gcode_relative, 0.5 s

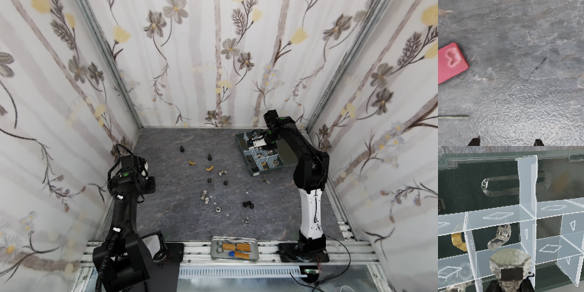R 490 -189 122, 23 11 -97, 94 21 25, 15. L 237 376 137, 37 5 -93, 17 -98 1, 40. Camera -130 69 884, 63 -1 -77, 0 -100 2

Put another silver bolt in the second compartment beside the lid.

T1 G91 G1 X19.1 Y-42.3 Z-5.1 A-1.7 B-0.8 C0.1 S0.0
T2 G91 G1 X0.0 Y0.0 Z0.0 A0.0 B0.0 C0.0 S40.1
